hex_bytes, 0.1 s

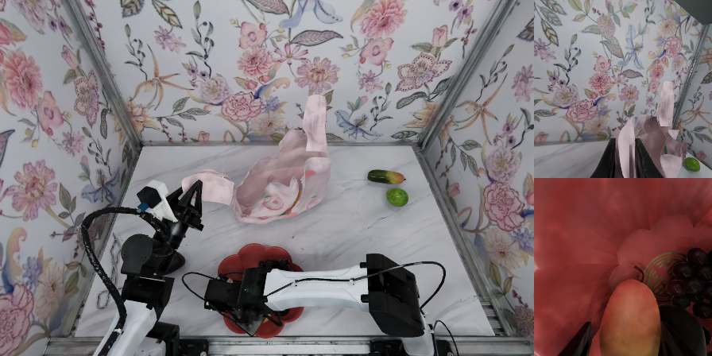R -30 816 229, -1 98 18, 58 -14 81, 60. L -162 532 417, 36 -30 88, 86 -25 -44, 17. Camera 868, 0 77 64, 100 0 0

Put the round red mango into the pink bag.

80480081D8008008005EE8098107FA7FE7EC838FFF
